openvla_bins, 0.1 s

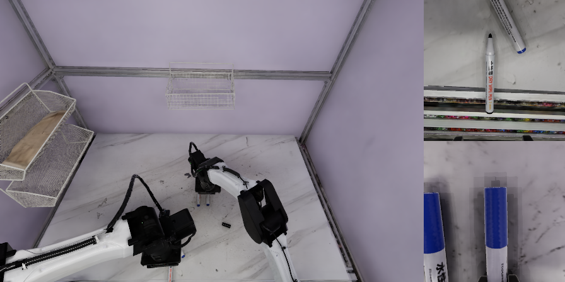R -17 215 907, -1 49 87, 100 1 1, 12. L -134 351 619, 0 68 73, 100 -6 5, 36. Camera 823, 2 -68 -73

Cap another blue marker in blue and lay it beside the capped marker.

129 128 128 128 128 128 79 128 128 128 128 128 128 99
